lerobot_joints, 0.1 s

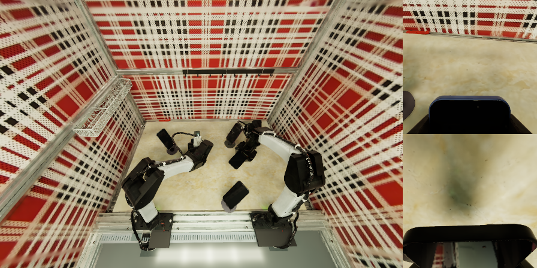R joints 12 104 80 -63 -9 59, 335 -204 99, 2 17 -99, -73 -67 -13, 71. L joints -44 101 60 4 -47 -28, 407 84 151, 89 15 -43, 15 -99 -3, 71. Camera -53 54 799, 63 0 -77, 0 -100 0
{"right_j1.pos": 12.3, "right_j2.pos": 104.3, "right_j3.pos": 80.2, "right_j4.pos": -62.8, "right_j5.pos": -8.8, "right_j6.pos": 59.1, "right_grip.pos": 76, "left_j1.pos": -44.1, "left_j2.pos": 101.2, "left_j3.pos": 59.7, "left_j4.pos": 3.9, "left_j5.pos": -47.2, "left_j6.pos": -27.7, "left_grip.pos": 76}

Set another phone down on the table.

{"right_j1.pos": 20.2, "right_j2.pos": 115.0, "right_j3.pos": 85.3, "right_j4.pos": -64.9, "right_j5.pos": -13.5, "right_j6.pos": 67.6, "right_grip.pos": 32, "left_j1.pos": -44.5, "left_j2.pos": 102.1, "left_j3.pos": 59.0, "left_j4.pos": 6.3, "left_j5.pos": -48.3, "left_j6.pos": -28.7, "left_grip.pos": 33}
